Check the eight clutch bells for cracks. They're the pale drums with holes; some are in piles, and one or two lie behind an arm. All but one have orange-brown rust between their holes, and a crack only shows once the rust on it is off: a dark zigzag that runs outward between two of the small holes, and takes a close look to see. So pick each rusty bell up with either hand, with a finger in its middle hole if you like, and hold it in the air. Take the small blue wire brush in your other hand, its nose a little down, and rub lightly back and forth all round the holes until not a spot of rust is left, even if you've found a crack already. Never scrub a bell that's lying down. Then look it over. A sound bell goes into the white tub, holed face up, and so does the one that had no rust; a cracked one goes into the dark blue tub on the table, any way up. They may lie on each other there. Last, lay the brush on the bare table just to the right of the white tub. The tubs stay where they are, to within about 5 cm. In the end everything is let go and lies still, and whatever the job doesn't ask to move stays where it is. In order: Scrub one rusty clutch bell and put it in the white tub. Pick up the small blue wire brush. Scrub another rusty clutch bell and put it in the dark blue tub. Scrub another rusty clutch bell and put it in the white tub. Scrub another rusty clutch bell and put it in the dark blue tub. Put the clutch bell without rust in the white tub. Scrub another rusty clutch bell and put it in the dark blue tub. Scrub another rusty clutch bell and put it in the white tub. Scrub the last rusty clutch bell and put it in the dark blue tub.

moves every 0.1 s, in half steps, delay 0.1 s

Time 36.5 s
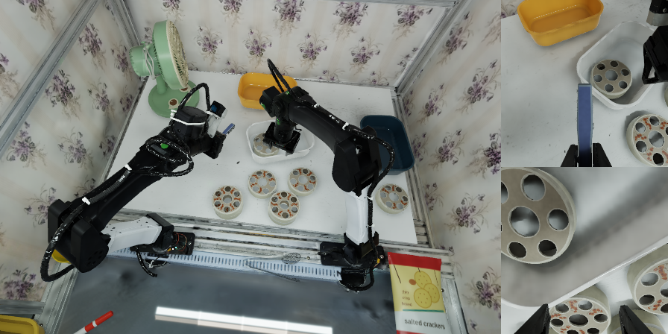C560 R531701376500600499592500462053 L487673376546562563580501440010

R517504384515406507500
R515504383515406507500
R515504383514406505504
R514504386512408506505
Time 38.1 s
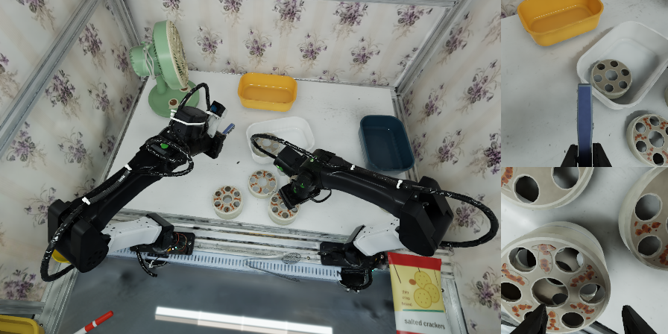C560 R540707335496600507588500547057 L487673376546562563580501440010

R497506500
R499506498
R500504497
R502504499
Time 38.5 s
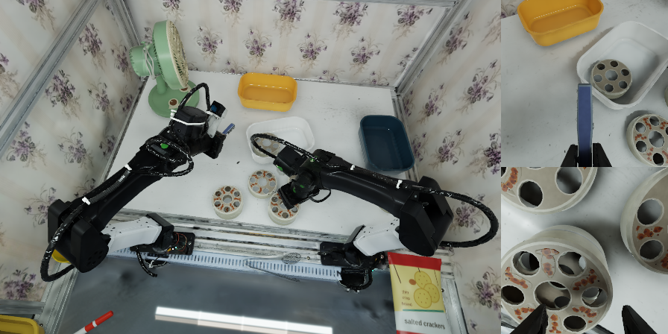C560 R540707335495600507588501547057 L487673376546562563580501440010

hold
hold
hold
hold
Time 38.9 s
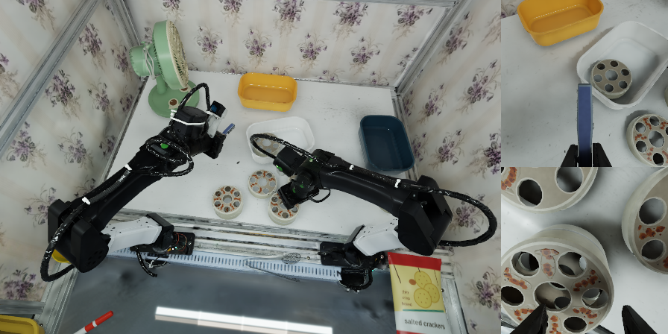C560 R540707335495600506588501547057 L487673376546562563580501440010

R503510500496498495500
R504520502493494490500
R504524502492496489500
R501520504493496490500
R496512505495498494500
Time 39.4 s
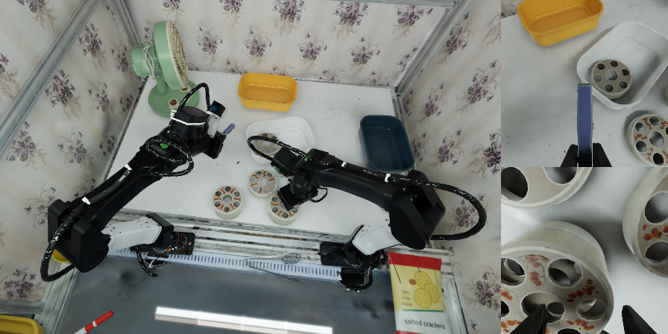C560 R541711335500600502587499549057 L487673376546562563580501440010

R495508506
R496504505498498497500
R498502504498500497500
hold
